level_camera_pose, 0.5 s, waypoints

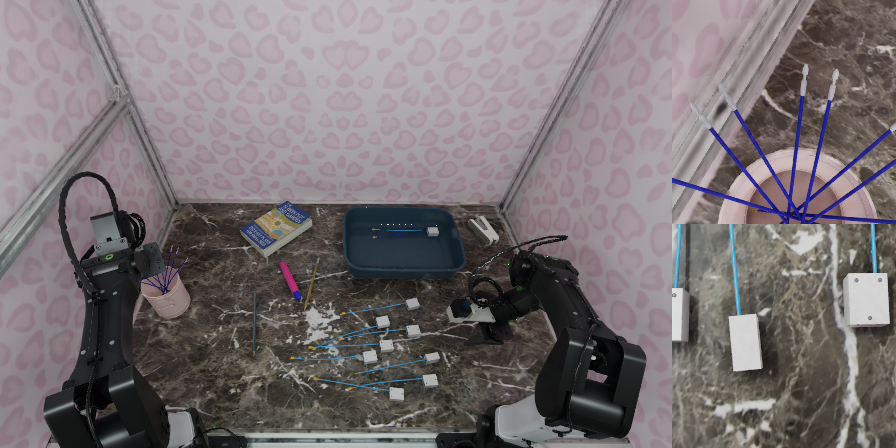R 319 767 361, -51 86 -3, -10 -3 100, 56. L -423 675 469, -31 76 58, 88 0 47, 26. Camera 890, 2 75 66, 100 -3 0
R580692340449586497490497600056 L394669367469576558588500547026

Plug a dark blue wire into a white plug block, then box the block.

R579691339448585494490500599055
